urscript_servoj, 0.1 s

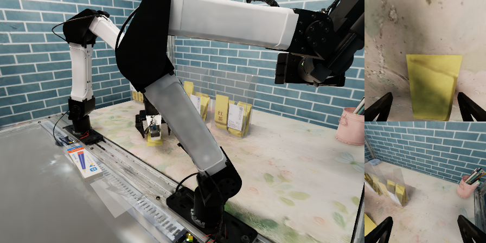R joints -38 59 52 -28 -60 -33, 296 -352 282, 86 43 -29, 45 -89 2, 90. L joints -58 100 59 -48 -9 71, 176 71 23, 14 8 -99, -77 63 -6, 92. Camera -292 -502 377, 67 63 -39, 68 -73 0
servoj([-0.6696, 1.0312, 0.9101, -0.4916, -1.0496, -0.5692]) # right
rq_move(6) # right
servoj([-1.0049, 1.7538, 1.0348, -0.8452, -0.1578, 1.2381]) # left
rq_move(1) # left

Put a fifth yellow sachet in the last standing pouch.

servoj([-0.7094, 1.0457, 0.9319, -0.5643, -1.1442, -0.6202]) # right
servoj([-1.0119, 1.7968, 1.0508, -0.8927, -0.1604, 1.2396]) # left
rq_move(0) # left
